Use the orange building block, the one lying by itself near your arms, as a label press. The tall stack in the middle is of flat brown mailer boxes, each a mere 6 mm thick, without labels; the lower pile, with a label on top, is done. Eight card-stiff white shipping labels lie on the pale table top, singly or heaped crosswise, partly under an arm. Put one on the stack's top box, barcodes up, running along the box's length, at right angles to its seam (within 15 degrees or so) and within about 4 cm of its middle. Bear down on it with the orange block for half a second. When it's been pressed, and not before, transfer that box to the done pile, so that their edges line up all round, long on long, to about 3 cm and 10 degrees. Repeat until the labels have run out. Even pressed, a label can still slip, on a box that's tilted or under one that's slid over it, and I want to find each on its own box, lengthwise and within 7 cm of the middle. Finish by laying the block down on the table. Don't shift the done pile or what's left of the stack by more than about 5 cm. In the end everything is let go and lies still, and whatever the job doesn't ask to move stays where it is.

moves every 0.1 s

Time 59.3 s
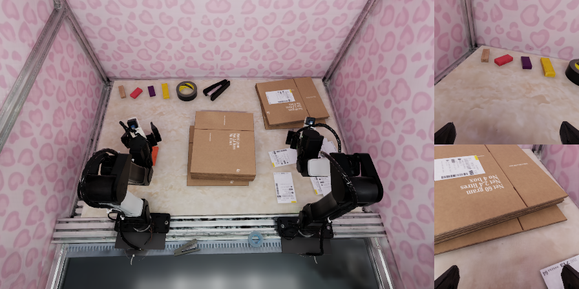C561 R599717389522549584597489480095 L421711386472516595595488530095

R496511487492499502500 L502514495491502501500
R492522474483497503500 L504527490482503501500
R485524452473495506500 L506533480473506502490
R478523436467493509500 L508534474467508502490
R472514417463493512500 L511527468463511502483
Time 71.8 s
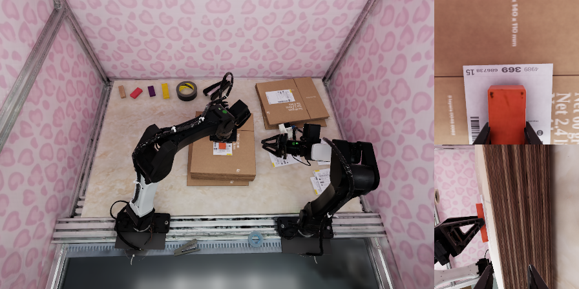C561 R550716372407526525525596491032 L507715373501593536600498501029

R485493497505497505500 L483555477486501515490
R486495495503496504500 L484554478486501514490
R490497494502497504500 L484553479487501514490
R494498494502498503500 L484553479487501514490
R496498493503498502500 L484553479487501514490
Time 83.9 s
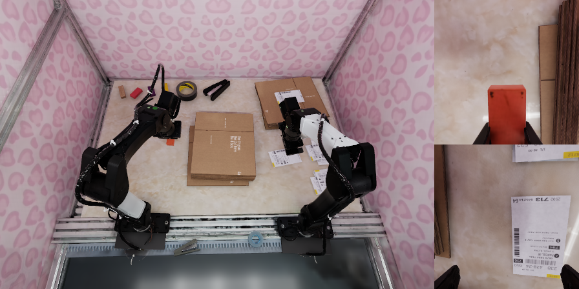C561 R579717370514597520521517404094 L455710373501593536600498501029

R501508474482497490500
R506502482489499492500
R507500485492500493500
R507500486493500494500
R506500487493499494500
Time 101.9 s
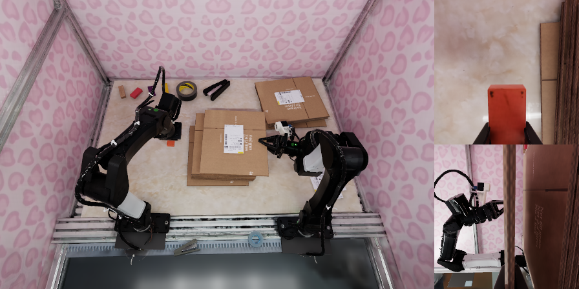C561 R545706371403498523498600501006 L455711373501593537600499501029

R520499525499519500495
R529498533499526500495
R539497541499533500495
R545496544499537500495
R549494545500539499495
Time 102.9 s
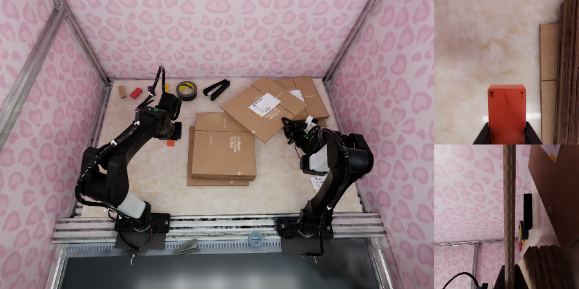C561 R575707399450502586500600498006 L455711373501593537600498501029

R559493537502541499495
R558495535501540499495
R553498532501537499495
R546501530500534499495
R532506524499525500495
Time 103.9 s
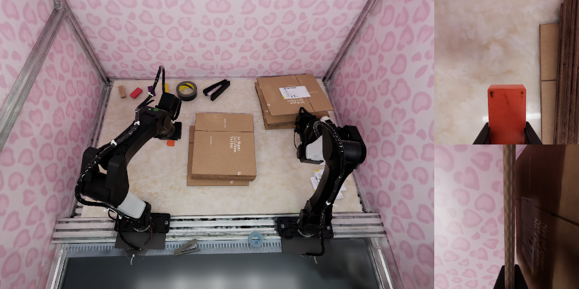C561 R599714415503509600501600491006 L455711373501593537600498501029

R496520501492500500514
R497522500491500500505
R497529498483500501521
R496533496476500501514
R496525495477500501510
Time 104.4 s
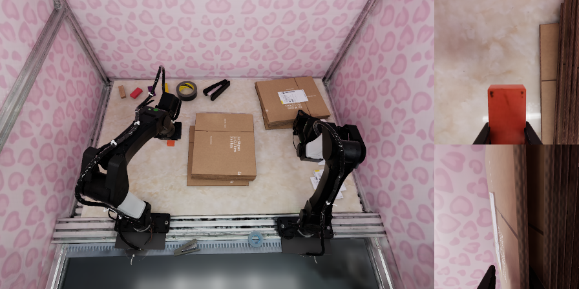C561 R599722415503523597499597477027 L455711373501593537600498501029

R496514494480500501500
R496517489476500501500
R495520485470500502500
R495515482470499502500
R495510479472499501500
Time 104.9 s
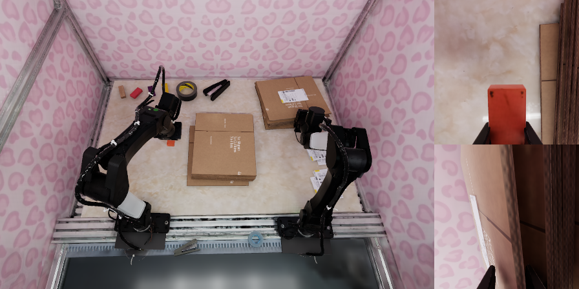C561 R599722414502547588497588453028 L455711373501593537600498501029

R494507470476499500500
R494505465479499499500
R499507451476500496505
R504509442473500492505
R517504425464500483523
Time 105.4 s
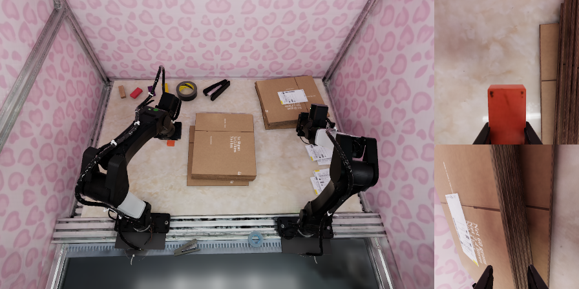C561 R599721402504567574499574433037 L455711373501593537600498501029

R529501410456501476521
R538495408450499470540
R542489413448498466532
R540493426449495467529
R535498434450494468513
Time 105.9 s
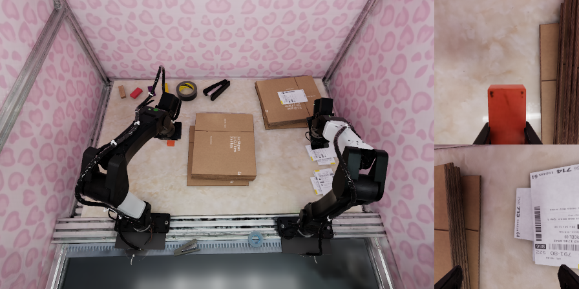C561 R610715381528587541516538409088 L455711373501593537600498501029

R523505453461495477506
R514509469472496485500
R506505479482496491500
R504499486489497494500
R503497489492498495500
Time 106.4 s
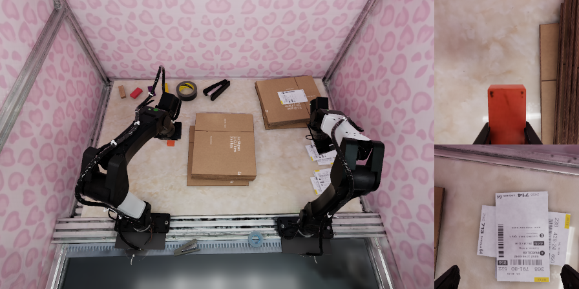C561 R616716373542589517523508403094 L455711373501593537600498501029

R502498490493498496500
R502499490494499496500
R501499490494499496500
R501499492495499497500
R501500494496499498500
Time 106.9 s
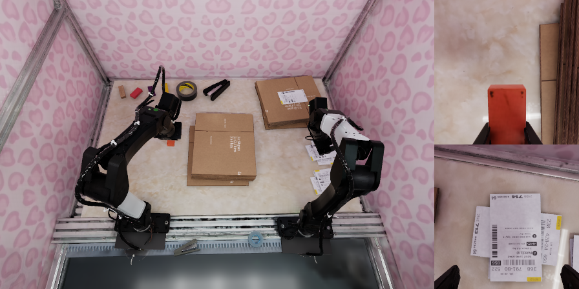C561 R617715372544588514524504403094 L455711373501593537600498501029

R501500497
hold
hold
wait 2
R502503505502499500500
R505506509504498500500
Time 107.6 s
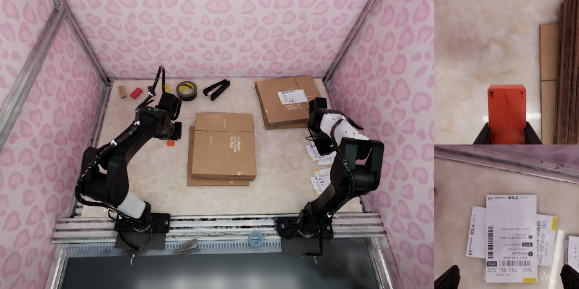C561 R617715371545588512525501403094 L455711373501593537600498501029

R511515510504499500500
R516524508504499500500
R516533501
R514536497501501501500
R508530498501501501500
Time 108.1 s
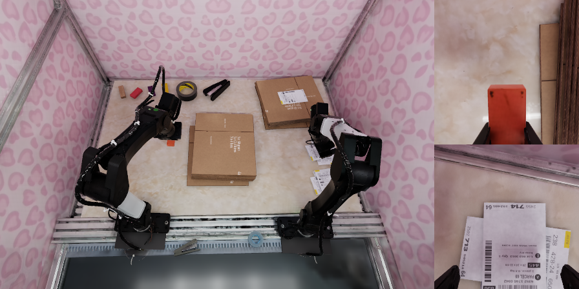C561 R621723372546588514526501404094 L455711373501593537600498501029

R503525499501501502500
R501520499
R501518498
R501517496
R501516495
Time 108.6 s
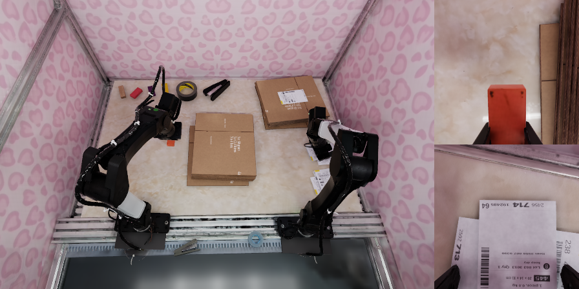C561 R622730372546588514526502404094 L455711373501593537600498501029

R501514495500501502500
R501512495
R501510495
R500510494
R500510494498501502469
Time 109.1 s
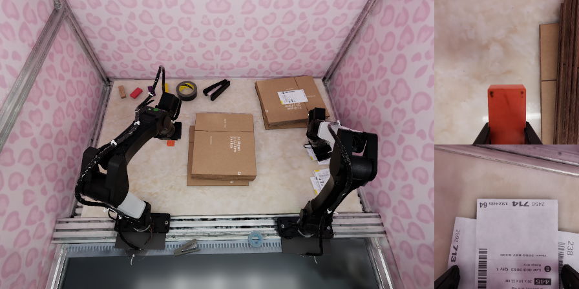C561 R622731373546587515526502404094 L455711373501593537600498501029

R500510493498501502469
R500511491497501502483
R499511490497501503490
R499505487495501503490
R498499484494501503490
R489485483493498503490
R480472483493495503490
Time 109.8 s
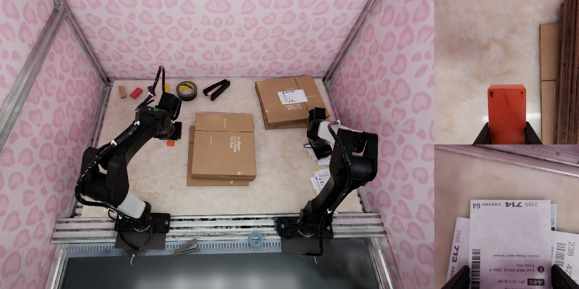C561 R621730371546588512527499404074 L455711373501593537600498501029

R461461487494487503490
R445453497499481503490
R433452503501476503490
R429456503502475503490
R427464504502473503490
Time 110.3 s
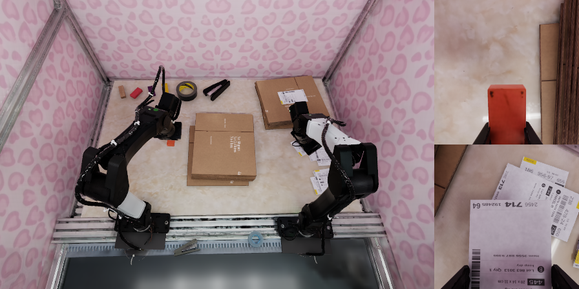C561 R598715372541588523553498415074 L455711373501593537600498501029

R424471505502470503490
R421479506502467503490
R419485507502465503490
R418489506502464503490
R417491506502464504490
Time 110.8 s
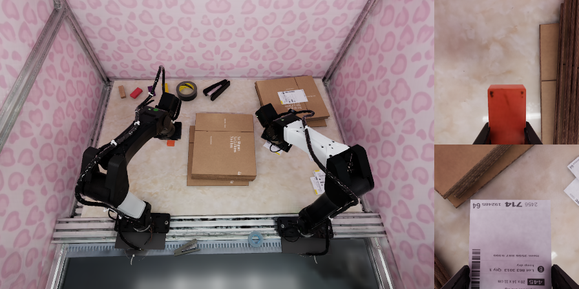C561 R566710374526589539586498449074 L455711373501593537600498501029

R417494506502466504490
R417498506501469503490
R417499506501473503490
R416500505501477503490
R419499505501480504490
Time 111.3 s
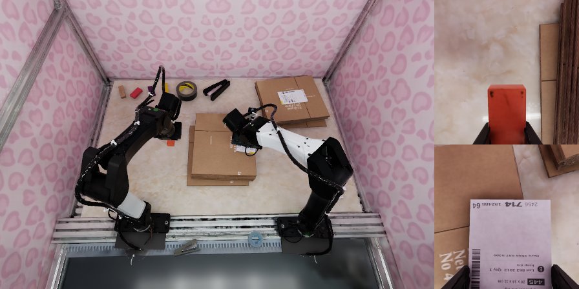C561 R536710376511589545598497482074 L455711373501593537600498501029

R422499504500482504490
R440498504500487504490
R456498503500491504490
R477498500500495503490
R489497500500497503490
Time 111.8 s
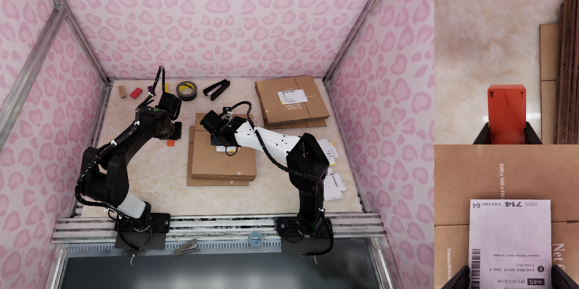C561 R514711377501588547600499500074 L455711373501593537600498501029

R493497499499498502490
R494497499499499503490
R494497499499499503490
R494497499500499503490
R494497500
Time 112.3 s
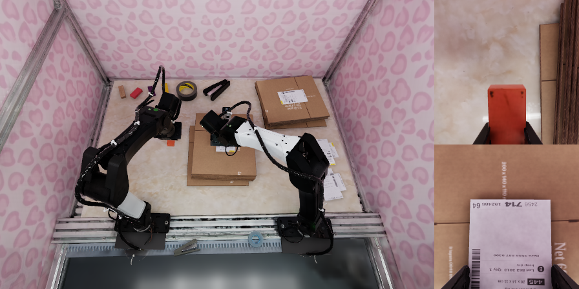C561 R513711377501589546600499500074 L455711373501593537600498501029

R495497500
R496497501
R497497501
R498498501
R499498501
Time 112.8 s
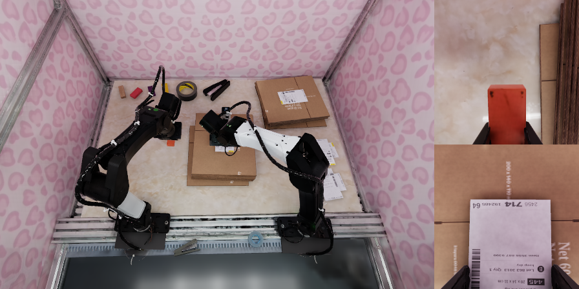C561 R512711377499589546600501501074 L455711373501593537600498501029

R499498501
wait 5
R499500500
R498502501501500501490
R499507499
R500513496
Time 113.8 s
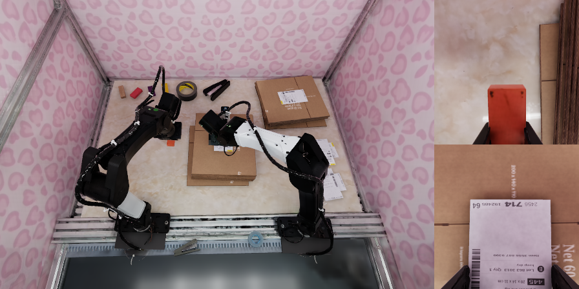C561 R511711378497588547600502501074 L455711373501593537600498501029

R503516493
R506516492499499498490
R506510495
R505506497
R506504496499500499522
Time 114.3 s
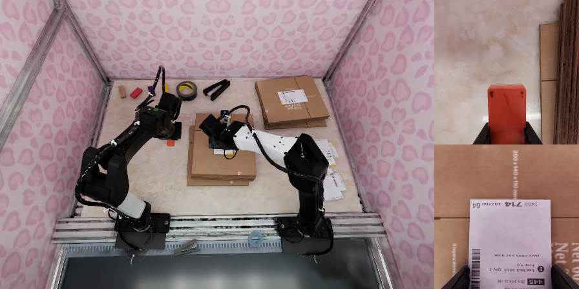C561 R511715376497588547600502502077 L455711373501593537600498501029

R508504495498500498522
R509498494498501497515
R509492494497501497500
R506487490496500499500
R502482487495499502500
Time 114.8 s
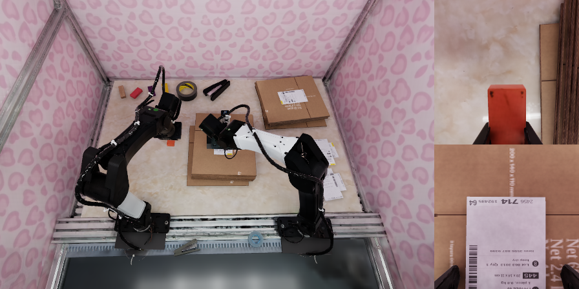C561 R512714375499589545600500502094 L455711373501593537600498501029

R503477482490496511490 L499500500500499500490
R505473478484494520490 L499500500500498500490
R519472483478493532472 L507501499500496500490
R534478488472492540477 L516501499500493500490
R546486494475492545471 L539502498500493500490
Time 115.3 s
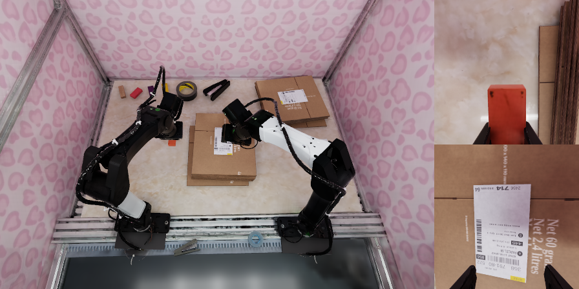C561 R521704373468591527594533501059 L458711374500593537600498504029

R543488495481490549482 L559502496500493500490
R542489489492489552483 L572503493499494501490
R541485487502489555491 L574504492498494502490
R542487488508492554490 L572505492498495502490
R540487492513495552494 L570506493498495503490
